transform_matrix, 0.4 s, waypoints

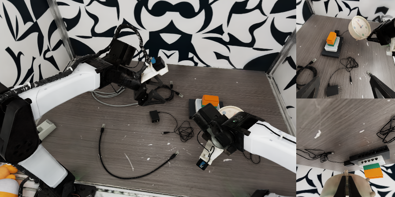R 226 -208 115, 49 -24 -84, 54 84 7, 6. L 313 17 234, 14 -84 -52, -98 -19 3, 83. Camera -130 4 723, 64 8 -77, 13 -99 0
right matrix: -0.689 0.537 0.486 0.226 0.486 0.841 -0.239 -0.208 -0.537 0.072 -0.840 0.115; gripper: 0.006
left matrix: 0.119 -0.982 0.144 0.313 -0.512 -0.185 -0.839 0.017 0.851 0.026 -0.525 0.234; gripper: 0.083

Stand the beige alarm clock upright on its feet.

right matrix: -0.637 0.305 0.708 0.206 0.227 0.952 -0.206 -0.160 -0.737 0.030 -0.675 0.125; gripper: 0.000
left matrix: 0.334 -0.914 -0.230 0.292 -0.575 -0.004 -0.818 -0.020 0.747 0.405 -0.527 0.220; gripper: 0.082
